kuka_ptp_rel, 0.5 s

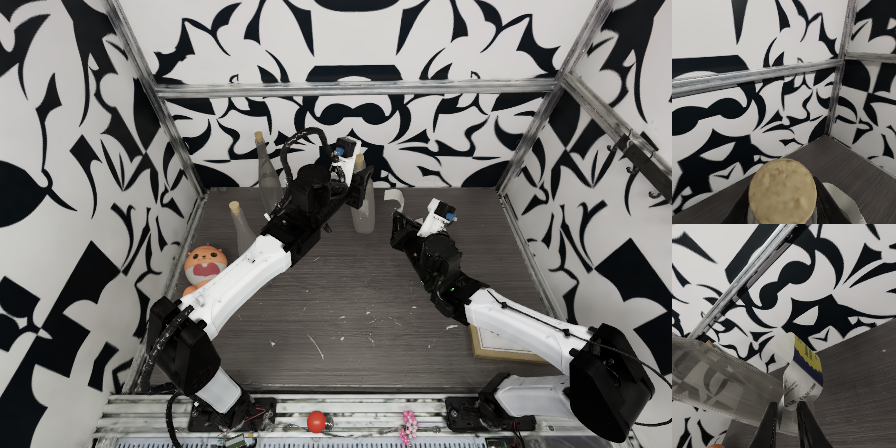R joints 37 75 45 26 21 43, 378 -98 287, 96 27 -6, 17 -75 -65, 13. L joints -35 91 86 5 -1 0, 420 -2 408, 81 -58 -4, -58 -81 1, 31. Camera -129 54 887, 63 0 -78, 0 -100 -1

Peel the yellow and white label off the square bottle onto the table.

R: PTP_REL {A1 -0.45, A2 -0.03, A3 0.05, A4 -0.13, A5 -0.68, A6 -0.01}
R: GRIP(0.0)
L: PTP_REL {A1 0.04, A2 0.08, A3 0.18, A4 -0.14, A5 -0.35, A6 0.17}
L: GRIP(0.0)
